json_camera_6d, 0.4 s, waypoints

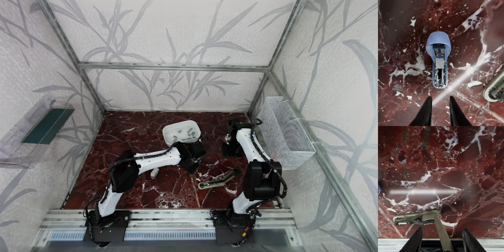R 219 170 855, -3 65 76, 100 2 2, 50. L 9 237 886, 14 47 87, 73 55 -41, 23. Camera 901, 3 -63 -78
{"right": {"position": [0.219, 0.170, 0.855], "rotation": [0.002, -0.760, 0.649, 1.000, 0.020, 0.020], "gripper": 0.050}, "left": {"position": [0.009, 0.237, 0.886], "rotation": [0.669, -0.694, 0.265, 0.730, 0.549, -0.406], "gripper": 0.023}}

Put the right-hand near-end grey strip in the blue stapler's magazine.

{"right": {"position": [0.219, 0.171, 0.855], "rotation": [0.002, -0.761, 0.649, 1.000, 0.020, 0.020], "gripper": 0.050}, "left": {"position": [0.007, 0.228, 0.877], "rotation": [0.666, -0.706, 0.241, 0.729, 0.549, -0.409], "gripper": 0.024}}
